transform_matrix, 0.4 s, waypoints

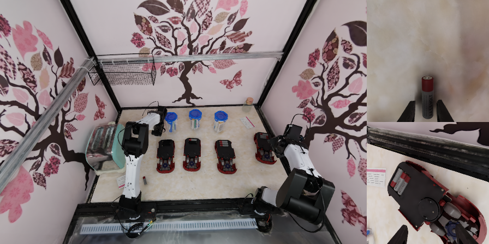R 271 -457 131, 50 -27 -82, -85 -33 -40, 54. L 476 240 23, 23 24 -94, 97 -17 19, 27. Camera -150 49 860, 65 0 -76, -3 -100 -3
right matrix: 0.161 -0.853 0.497 0.271 -0.903 -0.331 -0.275 -0.457 0.399 -0.404 -0.823 0.131; gripper: 0.054
left matrix: 0.115 0.967 0.229 0.476 0.954 -0.171 0.245 0.240 0.276 0.190 -0.942 0.023; gripper: 0.027

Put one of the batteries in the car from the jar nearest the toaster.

right gripper: 0.055
left matrix: 0.107 0.967 0.233 0.479 0.958 -0.163 0.237 0.245 0.267 0.198 -0.943 0.019; gripper: 0.026
